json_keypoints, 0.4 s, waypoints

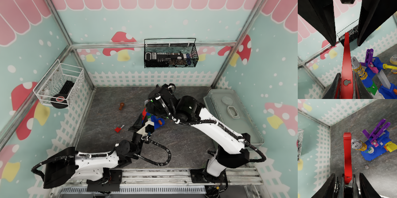R 252 34 364, 60 41 -68, -6 -83 -55, 40. L 232 72 303, 95 -22 23, -7 -84 -54, 21. Camera -115 47 883, 63 -1 -78, -1 -100 0
{"right": {"points": [180.0, -15.5, 446.2, 254.0, 59.3, 381.0, 250.5, 9.0, 347.5]}, "left": {"points": [117.7, 98.7, 276.3, 230.3, 55.2, 292.4, 233.0, 89.5, 314.3]}}

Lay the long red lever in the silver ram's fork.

{"right": {"points": [195.7, -3.4, 428.0, 269.2, 73.8, 365.2, 267.4, 24.2, 331.0]}, "left": {"points": [117.8, 98.5, 275.9, 230.8, 60.8, 295.5, 232.6, 83.3, 310.0]}}
